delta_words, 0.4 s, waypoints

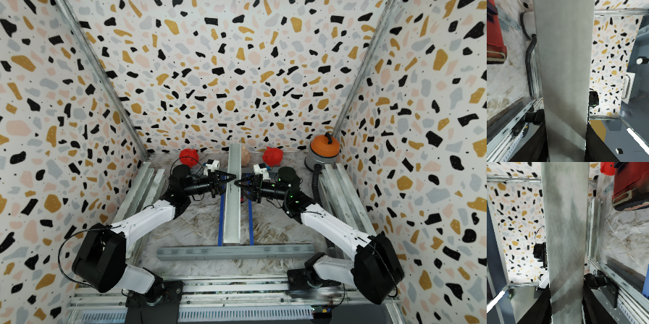R -23 589 410, -97 9 23, 9 100 -2, 36. L -44 588 435, 97 2 22, 2 -100 1, 36. Camera 891, -1 74 67, 100 1 0

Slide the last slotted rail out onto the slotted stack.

R up 3 tipaway 1 tipleft 1 close 36 L left 1 up 5 away 13 tipaway 1 ccw 3 tipright 1 close 36
